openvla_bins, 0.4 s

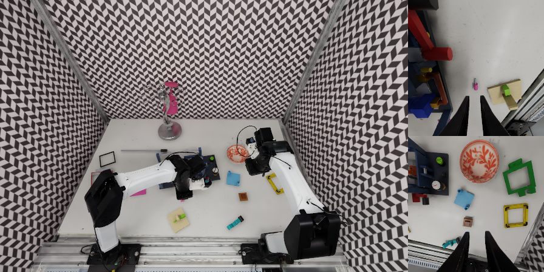R 210 144 802, -7 42 91, 97 -19 16, 28. L -85 262 839, 1 64 77, 19 76 -63, 18. Camera 880, -1 -63 -77

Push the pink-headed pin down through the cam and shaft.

127 128 127 128 127 128 76 129 132 130 128 128 128 48
